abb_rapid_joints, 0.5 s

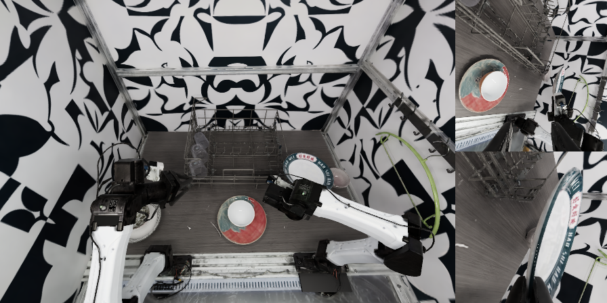R joints 60 73 68 -86 53 5, 210 -213 239, 67 -42 -61, 48 -38 79, 5. L joints 0 49 73 -70 40 -54, 181 192 334, 50 -66 -55, 32 -45 83, 36. Camera -129 63 888, 63 -1 -78, -2 -100 0
T_ROB_R: MoveAbsJ [59.9,72.7,67.7,-86.5,52.6,5.5], vmax, fine, tool0;
T_ROB_R: g_MoveTo 4.9;
T_ROB_L: MoveAbsJ [-0.1,48.8,73.5,-69.7,39.5,-54.3], vmax, fine, tool0;
T_ROB_L: g_MoveTo 36.4;

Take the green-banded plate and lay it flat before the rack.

T_ROB_R: MoveAbsJ [50.7,77.2,59.6,-89.9,49.7,23.6], vmax, fine, tool0;
T_ROB_R: g_MoveTo 0.0;
